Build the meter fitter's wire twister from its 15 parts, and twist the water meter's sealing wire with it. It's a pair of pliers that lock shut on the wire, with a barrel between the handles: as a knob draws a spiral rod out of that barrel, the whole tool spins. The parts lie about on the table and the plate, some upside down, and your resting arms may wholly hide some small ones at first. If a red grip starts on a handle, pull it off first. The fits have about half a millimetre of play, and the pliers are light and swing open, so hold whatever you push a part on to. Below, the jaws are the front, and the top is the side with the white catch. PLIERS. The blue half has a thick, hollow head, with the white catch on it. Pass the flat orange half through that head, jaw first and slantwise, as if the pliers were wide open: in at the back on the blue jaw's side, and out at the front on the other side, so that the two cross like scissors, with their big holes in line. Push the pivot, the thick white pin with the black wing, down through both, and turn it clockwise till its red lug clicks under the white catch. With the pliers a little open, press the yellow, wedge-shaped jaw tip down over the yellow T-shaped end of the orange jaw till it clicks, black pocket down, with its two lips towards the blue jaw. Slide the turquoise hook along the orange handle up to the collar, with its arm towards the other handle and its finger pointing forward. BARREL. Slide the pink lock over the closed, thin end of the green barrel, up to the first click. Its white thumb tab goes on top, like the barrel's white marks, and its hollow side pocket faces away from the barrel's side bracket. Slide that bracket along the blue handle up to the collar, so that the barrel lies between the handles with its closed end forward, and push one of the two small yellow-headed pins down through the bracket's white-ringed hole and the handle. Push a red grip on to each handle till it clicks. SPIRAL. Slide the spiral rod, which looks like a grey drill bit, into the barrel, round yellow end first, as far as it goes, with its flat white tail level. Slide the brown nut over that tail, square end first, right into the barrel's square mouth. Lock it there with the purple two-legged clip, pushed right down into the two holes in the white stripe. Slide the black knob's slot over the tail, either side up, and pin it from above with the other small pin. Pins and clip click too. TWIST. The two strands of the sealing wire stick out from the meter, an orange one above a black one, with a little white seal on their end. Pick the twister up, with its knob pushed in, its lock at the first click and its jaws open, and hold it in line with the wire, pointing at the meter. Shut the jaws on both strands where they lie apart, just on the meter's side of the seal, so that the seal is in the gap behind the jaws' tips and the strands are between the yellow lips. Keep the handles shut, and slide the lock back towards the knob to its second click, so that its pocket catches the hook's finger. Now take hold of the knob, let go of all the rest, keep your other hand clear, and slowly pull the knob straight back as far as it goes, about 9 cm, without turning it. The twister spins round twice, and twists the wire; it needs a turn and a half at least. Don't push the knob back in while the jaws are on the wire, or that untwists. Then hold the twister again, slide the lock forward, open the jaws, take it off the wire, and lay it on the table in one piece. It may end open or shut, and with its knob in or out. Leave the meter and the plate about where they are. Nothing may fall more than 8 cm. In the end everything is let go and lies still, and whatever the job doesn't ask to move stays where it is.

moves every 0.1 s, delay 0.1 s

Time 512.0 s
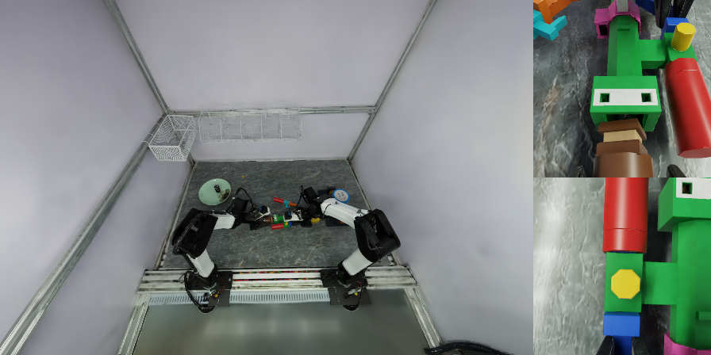C552 R534714338448585495485496599012 L500715343583555511515497401033

L500500499500500500468
L500500499500500500468
L500500499500500500468
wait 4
L498500499
L497501499501500500490
L496501500504500501490
L495500500506500502490
